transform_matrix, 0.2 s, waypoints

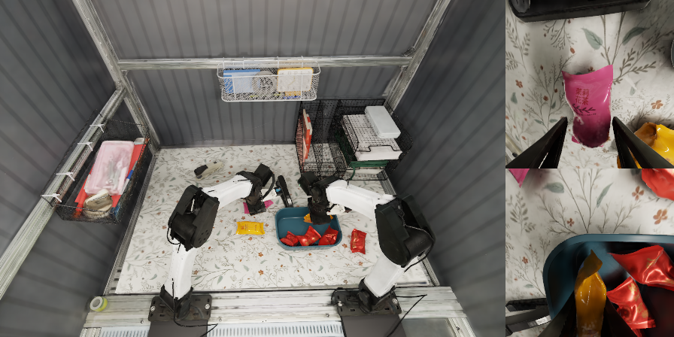R 289 -195 59, 10 -14 -98, -99 -4 -9, 22. L 370 48 37, 23 -7 -97, -94 -27 -21, 62. Camera -114 52 879, 63 0 -78, -2 -100 -2
right matrix: 0.023 -0.995 0.099 0.289 -0.989 -0.037 -0.142 -0.195 0.145 -0.095 -0.985 0.059; gripper: 0.022
left matrix: 0.244 -0.942 0.231 0.370 -0.962 -0.266 -0.066 0.048 0.123 -0.206 -0.971 0.037; gripper: 0.062

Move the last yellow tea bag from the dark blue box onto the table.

right matrix: 0.086 -0.991 0.103 0.292 -0.986 -0.099 -0.132 -0.221 0.141 -0.090 -0.986 0.115; gripper: 0.000
left matrix: 0.287 -0.943 0.167 0.356 -0.947 -0.306 -0.100 0.027 0.145 -0.129 -0.981 0.093; gripper: 0.072
